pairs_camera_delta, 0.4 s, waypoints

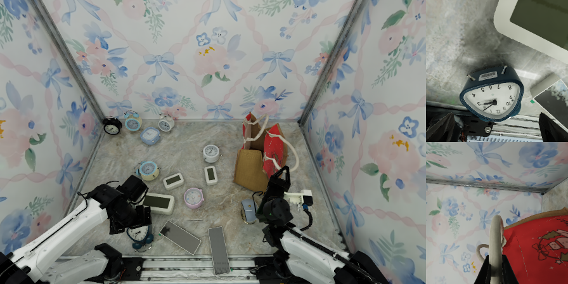R 259 101 738, 51 -74 45, 10 57 82, 12. L -283 309 762, 3 63 78, 97 -22 14, 91. Camera 877, 1 -63 -78

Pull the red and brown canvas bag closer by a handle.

R: position x=+2 y=+17 z=+22 rotation rx=+5.6 ry=-16.8 rz=+12.2 grip=-12 | L: position x=-7 y=-1 z=+1 rotation rx=+0.5 ry=-1.9 rz=+0.3 grip=+1
